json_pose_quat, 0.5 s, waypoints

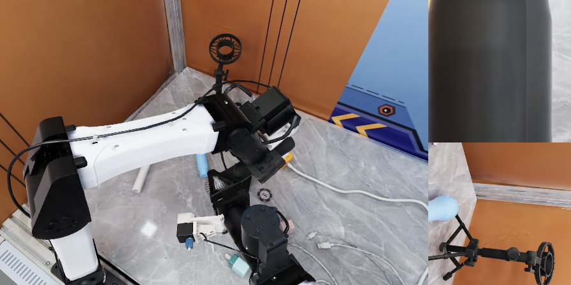R 282 147 187, 52 83 -19, 8 18 98, 50. L 390 83 177, 43 -20 -88, -41 -91 0, 64. Camera 42 7 709, 51 30 -80, 51 -86 0
{"right": {"position": [0.282, 0.147, 0.187], "rotation": [0.186, 0.203, 0.744, 0.609], "gripper": 0.050}, "left": {"position": [0.390, 0.083, 0.177], "rotation": [0.053, 0.949, -0.203, 0.237], "gripper": 0.064}}

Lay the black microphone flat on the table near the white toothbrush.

{"right": {"position": [0.282, 0.146, 0.186], "gripper": 0.011}, "left": {"position": [0.391, 0.083, 0.173], "rotation": [0.054, 0.948, -0.205, 0.238], "gripper": 0.000}}
